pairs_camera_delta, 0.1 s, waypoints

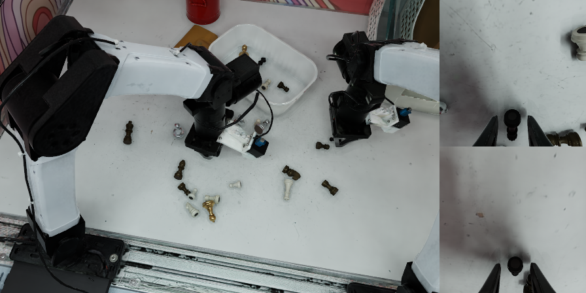R 258 -23 814, 0 49 87, -4 87 -49, 32. L -19 4 792, -1 48 88, -36 82 -45, 34. Camera 717, 1 -49 -87

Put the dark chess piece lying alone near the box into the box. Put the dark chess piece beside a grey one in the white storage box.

R: position x=+0 y=+5 z=+8 rotation rx=-1.0 ry=+0.0 rz=-0.4 grip=+1 | L: position x=+0 y=+4 z=+10 rotation rx=-0.9 ry=-0.7 rz=+0.0 grip=+1
